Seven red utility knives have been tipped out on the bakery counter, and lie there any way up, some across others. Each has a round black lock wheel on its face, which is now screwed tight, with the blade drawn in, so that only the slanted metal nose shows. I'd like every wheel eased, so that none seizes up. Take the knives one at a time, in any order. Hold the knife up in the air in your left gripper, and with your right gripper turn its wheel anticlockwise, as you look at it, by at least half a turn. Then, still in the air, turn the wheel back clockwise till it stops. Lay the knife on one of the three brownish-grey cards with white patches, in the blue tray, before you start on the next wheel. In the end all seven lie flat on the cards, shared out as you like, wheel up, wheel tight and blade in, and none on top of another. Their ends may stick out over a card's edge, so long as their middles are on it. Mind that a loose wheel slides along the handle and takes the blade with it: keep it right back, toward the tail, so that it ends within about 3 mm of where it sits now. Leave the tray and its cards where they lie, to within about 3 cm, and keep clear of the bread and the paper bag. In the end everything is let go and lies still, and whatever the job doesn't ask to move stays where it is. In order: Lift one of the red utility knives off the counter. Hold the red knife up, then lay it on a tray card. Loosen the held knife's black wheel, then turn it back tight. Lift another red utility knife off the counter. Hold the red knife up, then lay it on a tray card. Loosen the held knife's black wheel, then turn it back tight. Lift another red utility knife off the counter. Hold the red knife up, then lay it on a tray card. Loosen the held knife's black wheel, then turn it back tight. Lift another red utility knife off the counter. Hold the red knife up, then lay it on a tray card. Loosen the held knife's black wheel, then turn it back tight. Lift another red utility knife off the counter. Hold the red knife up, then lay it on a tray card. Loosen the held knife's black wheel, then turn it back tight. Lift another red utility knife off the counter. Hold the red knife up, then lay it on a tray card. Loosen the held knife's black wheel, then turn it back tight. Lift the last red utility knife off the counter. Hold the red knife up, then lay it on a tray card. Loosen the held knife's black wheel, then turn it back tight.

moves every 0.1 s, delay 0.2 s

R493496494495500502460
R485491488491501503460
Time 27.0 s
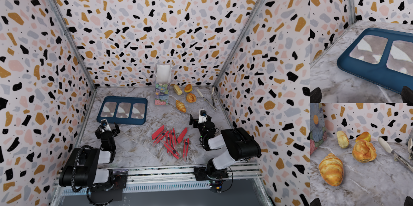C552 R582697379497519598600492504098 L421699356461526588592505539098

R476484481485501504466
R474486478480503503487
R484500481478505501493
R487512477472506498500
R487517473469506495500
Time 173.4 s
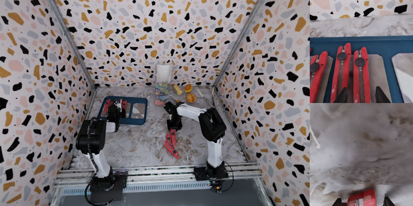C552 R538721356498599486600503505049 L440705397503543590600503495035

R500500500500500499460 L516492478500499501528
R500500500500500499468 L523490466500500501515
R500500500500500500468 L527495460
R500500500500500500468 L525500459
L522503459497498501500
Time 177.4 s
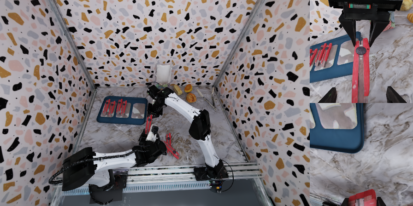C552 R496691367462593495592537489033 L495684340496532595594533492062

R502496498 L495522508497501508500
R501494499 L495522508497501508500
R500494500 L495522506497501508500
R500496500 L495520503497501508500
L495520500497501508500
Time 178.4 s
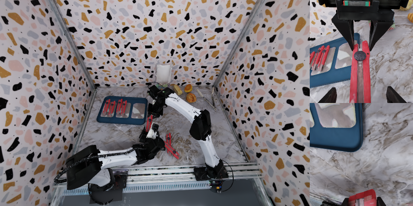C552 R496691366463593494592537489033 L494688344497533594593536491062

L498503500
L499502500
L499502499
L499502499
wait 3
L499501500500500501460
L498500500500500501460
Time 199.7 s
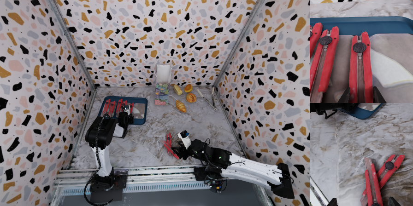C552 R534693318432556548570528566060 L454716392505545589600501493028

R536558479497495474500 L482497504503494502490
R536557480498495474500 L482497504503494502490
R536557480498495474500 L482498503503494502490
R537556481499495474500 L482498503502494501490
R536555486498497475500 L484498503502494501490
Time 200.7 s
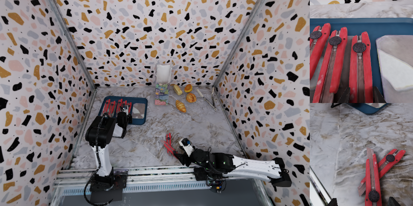C552 R537697313432555549567518572060 L450717393501543590600503498028

R530546490494499478500 L502498500
R526536492495499482500 L502498500
R521527494496499485500 L502498500
R518521495496500488500 L502498500
R514516496497500491500 L502498500
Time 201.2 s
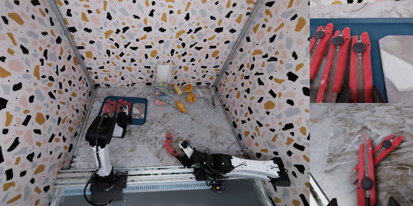C552 R542706312439563547568511573060 L449717393500543590600503499028

R511512497497500493500 L502498500
R508509498498500495500 L502498500
R505505498499500497500 L502498500
R502502499 L501498500
L501498500
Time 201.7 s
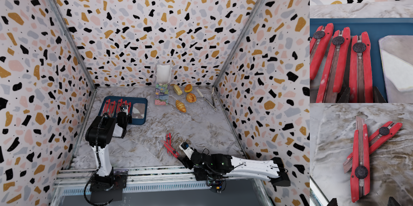C552 R545709310444569545568508573060 L449717393500543590600503499028

L501498500
L501498500
hold
R491506503500500499489 L500498500501500500514
R483513506500500498489 L500498500501500500507
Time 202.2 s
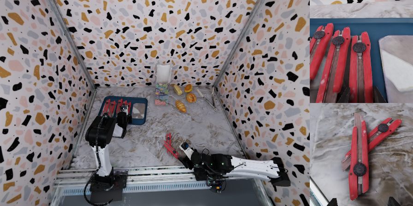C552 R545710310444570545568508573060 L449717393500543590600503499028

R479518510500500498494 L500498500501500500506
R476514512
R474505513502499507500 L500492500
R472500512502498510500 L500484500
R477496509502497509500 L500479500
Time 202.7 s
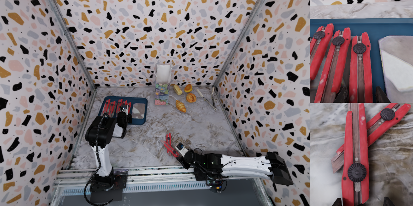C552 R543719313453576545570502571049 L449716393500543590600503499035

R483493506502497508500 L500482499
R487491503502497507500 L500491498496500501500
R490492502502498505500 L500498498495500501500
R493494501502498503500 L500499499495500501500
R495496501501498502500 L500497500496500500500
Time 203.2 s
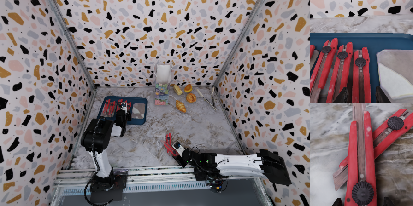C552 R538720314449573544569505572049 L449707393500540592600503499035

R496496501 L500493502
R498498501 L500491503
L500492504
L501495504
L501498504
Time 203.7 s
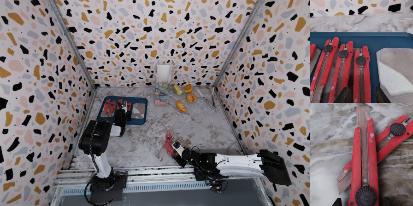C552 R537719315447572544568506573049 L449706392500542591600503499035

L501499504
L500498504
L501497504
L501497503
L501499502
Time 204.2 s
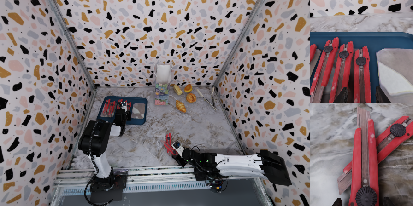C552 R537719315446572544568506573049 L449705393500543590600503499035

hold
hold
hold
hold
R500500500500501500460 L504496494501501500528
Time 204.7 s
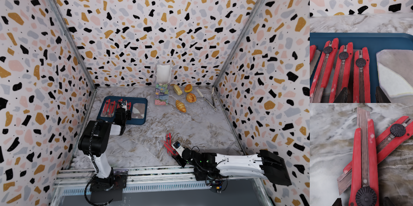C552 R537719315446572544568506573049 L449705393500543590600503499035

R500500500500501500460 L507493487501501501528
R500500500500500500467 L510492481501502501515
R500499500500500500467 L514497474
R500500500500500500467 L515501469498502502500
L515502465498502502500
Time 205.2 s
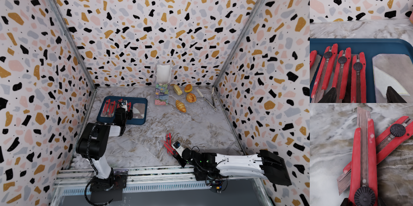C552 R537719315446572544568506573033 L452699390502539592600502497062

R500487500 L515500463498502502500
R500474500 L514500464498501502500
R494464510500501501490 L513501465498502503500
R489461520 L512504466498502504500
R492476517 L506509475497501504500
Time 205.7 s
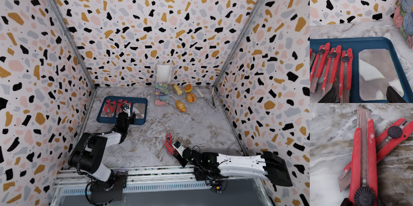C552 R536712315445570545568507573033 L460693379507537593600503491062

R491481516499498497490 L504511478497502504500
R488478517499496498490 L503512480497502504500
R484466525501496500490 L506511476497503505500
R484469519502495501490 L505511481497503505500
R489483507513478489490 L507510479498506506500
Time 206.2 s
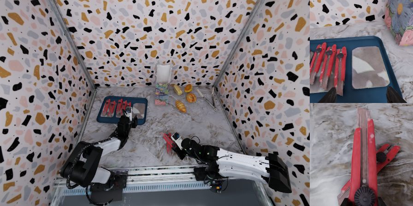C552 R534703325449573546572506569033 L464691371510536593599504488062

R494492499525462478490 L507511476499508507500
R497496499535450469490 L512511470500511508500
R496495500540443465490 L515508469501513509500
R492491509530452473490 L516508470501514509500
R488488517518462481490 L516508471501514509500
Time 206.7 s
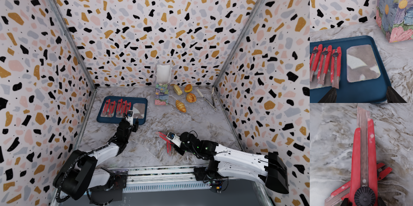C552 R532700327448573545537472589033 L468689364517532593598508480062

R481483527508468488490 L515510471501514510500
R476480530502468491490 L515512470501514510500
R474480528500466493490 L515512470501514510500
R474482525498465493490 L516512470502514510500
R476484520498464494490 L516512471502513510500
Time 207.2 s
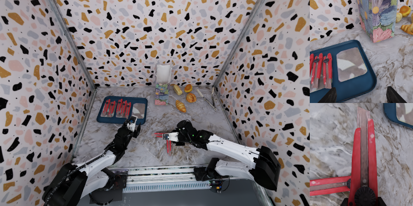C552 R527696341449579535496457590033 L474685354530527592592516465062

R478486518497464494490 L515513471502513510500
R481487517496464495490 L514513472503513510500
R482488516495464496490 L514513472503513510500
R484490514494465497490 L515514472503513511500
R485490512493465497490 L515513472504512511500
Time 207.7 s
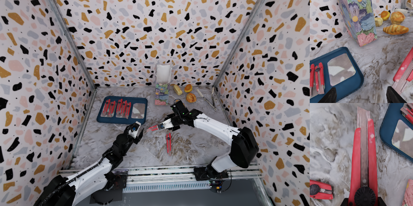C552 R517689356447583516460459582033 L480682344542522588585525453062

R486491510492465498490 L514514473504512511500
R487490509492465498490 L512515474504511511500
R495495497491474499490 L515520495502507510500
R502500484490483499490 L519524513500504508500
R507502475489490499490 L521525526499501507500
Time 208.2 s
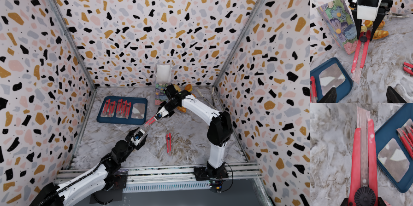C552 R508685371447585498432459561033 L487679335555516582575534443062

R504500478491494500490 L518509524502501502500
R501498485493496502490 L517484524508501495500
R500498487493497502490 L516479522509501493500
R500498489494498502490 L514488519507501496500
R501498493496499501490 L511494515505501498500
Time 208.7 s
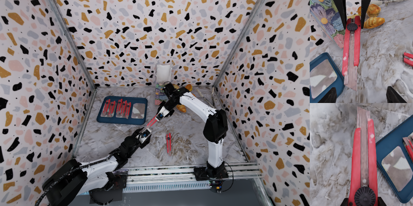C552 R510686366449585490427463557033 L493689343553526581572536441062

R500499497 L509495513504501499500
L508495512504501499500
L507498511503501499500
L507500510503501500500
R501502501 L507501510
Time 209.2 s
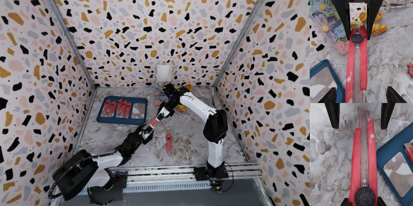C552 R510685364448584486426465558033 L496688347554523581573536441062

R500502501 L506499509
R500502501 L503499506
L502499504
L501500503
L501501503
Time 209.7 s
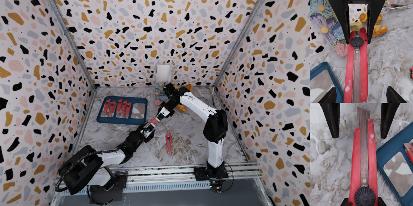C552 R510685364448584486426465558033 L498688349554523581573536442062

L501501503
L501501502
hold
hold
hold
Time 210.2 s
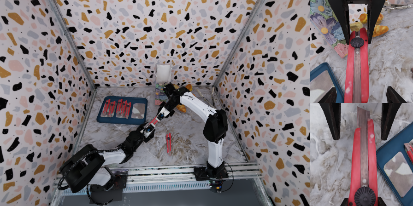C552 R510685364448584486426465558033 L498689350554522581572538442062

hold
hold
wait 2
L499498502499501501500
L499496504498502502500
L500496504498502502500
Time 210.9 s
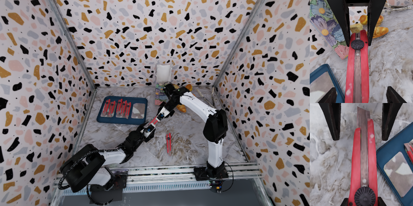C552 R510685364448584486426465558033 L498688350555521581572538442062

L500498500498502502500
L500502496498502502500
L499503496
L499502497
L499501497
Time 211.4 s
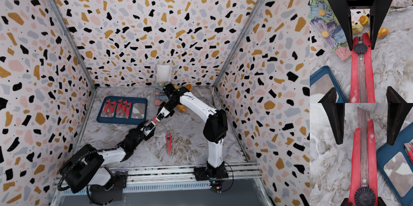C552 R510685364448584486426465558033 L499687352556522580571538440062

L499500498
L499501499
L499502499
hold
hold
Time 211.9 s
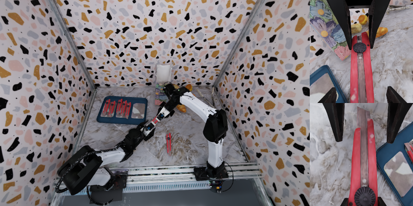C552 R510685364449585486426465558033 L498687351556523580570538440062

hold
hold
L500500500500500500460
L500500500500500500460
L500500500500500500460
L499500500500499500472
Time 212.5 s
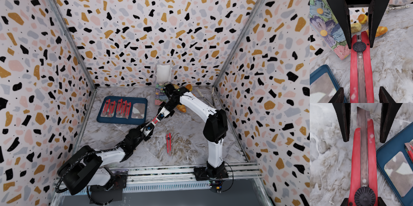C552 R510685365449585486426465558033 L498687351556524579570538439028

L499500500500499499473
L499500500500499499473
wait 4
R500500500500500500514
R500500500500500500510
R500500500500500500509
hold
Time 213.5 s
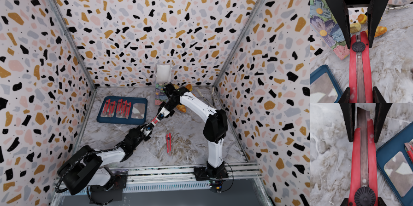C552 R510685365449585486426465558044 L498687351556524579570538439028

L501498500
L501498500
L501498500
L501498500
R506491501
R512482502
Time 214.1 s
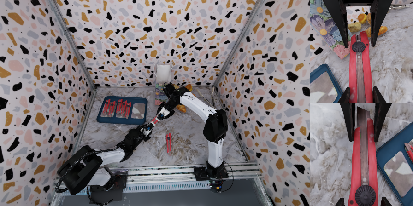C552 R510685365449585486426465558043 L498687351556524580570537440028

R519469505 L499501499498497500490
R523458507 L498501498497493499490
R519464504 L498502498496493499490
R512480497486518497500 L497503496494488498490
R506495492472537494500 L494505495492483498490
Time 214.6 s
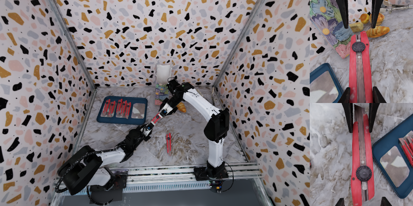C552 R516675368447584490428462559043 L498687351553523582573536442028

R502499494462554493500 L494505494492479498490
R500497497458564492500 L491504496492476499490
R500496498457568492500 L488502499493474500490
R499496498456571491500 L487500500494472500490
R499496499455572491500 L486502498495472503490
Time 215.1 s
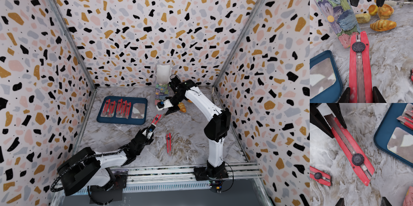C552 R518675367449585487472498596043 L498689347537529588585529455028

R499496499455572491500 L485506497495472507490
R499496499455572491500 L483510496495473513490
R499495500456572491500 L481512494495474518490
R498495501456572491500 L482511495496481516490
R498495501456572491500 L482509496498487513490
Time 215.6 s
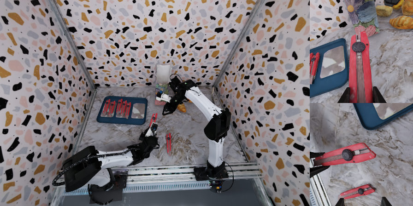C552 R519675365450585486555545570043 L498688346510533594593529480028

R498495502457572491500 L483508498498492511490
R497494502457572492500 L488506498499494510490
R497493502458572492500 L491506498498496509490
R497493502458572492500 L493505499499497508490
R487497500473556493500 L495503499499498507490
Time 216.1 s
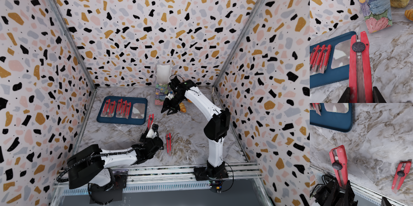C552 R519676364450585485586546476043 L495689345499534594593535488028

R476501497487539493500 L497502499499499505490
R466505495499527492500 L498501499499500504490
R458503494507521491500
R468498499510517494500
R472497504511518494500
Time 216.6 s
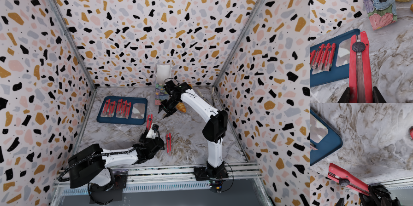C552 R510680360457589488566523429043 L493690345496535594591539490028

R476497506511518495500
R477496507511517495500
R481495507510512497500
R486500510508508499500
R490503514507506500500
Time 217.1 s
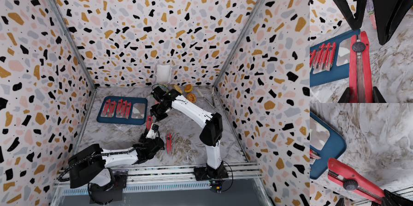C552 R500683356464593501556522420043 L493690345495535594591540490028

R492505515506504501500
R493504511505502501500
R494505509504501501500
R494505508504500501500
R494506508504500501500
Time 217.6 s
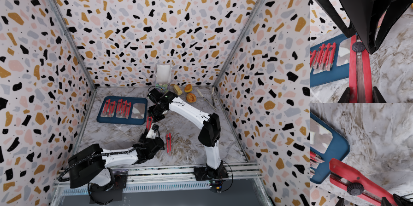C552 R497685358465593505553524418043 L493690345495535594591541489028

R494507508504500500500
R493507508504500500500
R494505508504500501500
R495502506504500501500
R496499506504500501500
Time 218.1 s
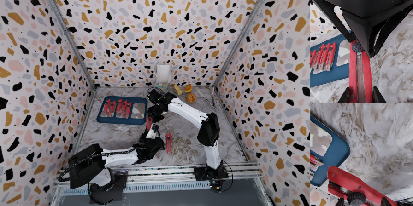C552 R497688359465594505552524418043 L493690345495535594591541489028

R496497506504500501500
R496497506505500501500
R496497506505500501500
R496498505504500501500
R497497504503500501500
R498498502
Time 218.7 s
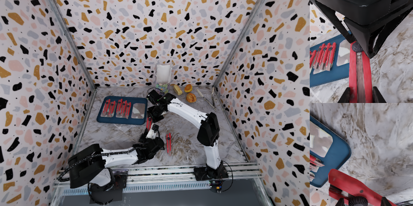C552 R496689360465593507552526418043 L493690345495535594591541489028

hold
hold
hold
R500499499500500500495
R500499499500500500495
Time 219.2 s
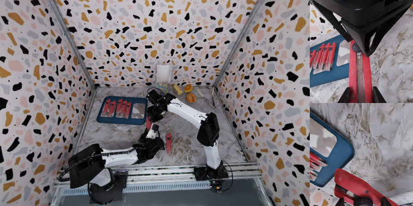C552 R496688361464593508552527419043 L493690345496535594591541489028

R501499498500499500493
R501499497499499500493
R501499497499499499493
R501499497499500500493
R501499497499500500493
